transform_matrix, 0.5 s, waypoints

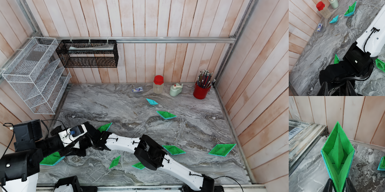R 178 377 80, -30 89 -33, 95 32 1, 20. L 167 234 309, 65 -51 -56, -76 -46 -46, 22. Camera -141 -28 901, 65 0 -76, -1 -100 -1
right matrix: -0.119 0.946 -0.301 0.178 0.308 0.323 0.895 0.377 0.944 0.014 -0.330 0.080; gripper: 0.020
left matrix: 0.026 -0.756 0.654 0.167 -0.729 -0.462 -0.505 0.234 0.684 -0.464 -0.563 0.309; gripper: 0.022

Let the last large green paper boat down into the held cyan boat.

right matrix: -0.104 0.952 -0.288 0.182 0.326 0.306 0.894 0.377 0.940 -0.001 -0.342 0.055; gripper: 0.018
left matrix: 0.009 -0.728 0.685 0.174 -0.742 -0.464 -0.484 0.237 0.671 -0.504 -0.544 0.322; gripper: 0.023
